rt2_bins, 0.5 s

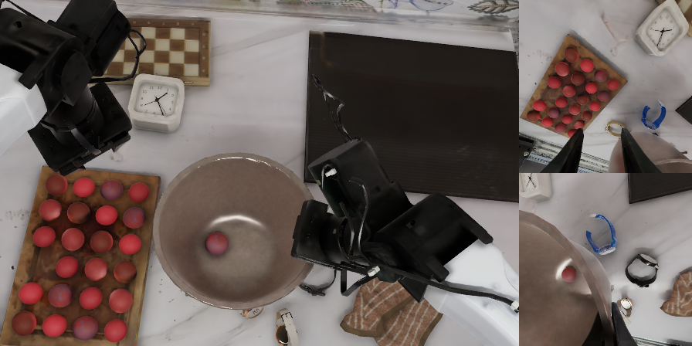R 232 -137 160, 31 26 -92, -18 -93 -32, 8. L 338 134 191, 10 -4 -99, 54 -84 9, 43. Camera -4 -7 863, 42 -9 -90, -4 -100 8

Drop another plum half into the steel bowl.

0 128 128 128 128 128 128 255 146 160 55 137 142 145 145
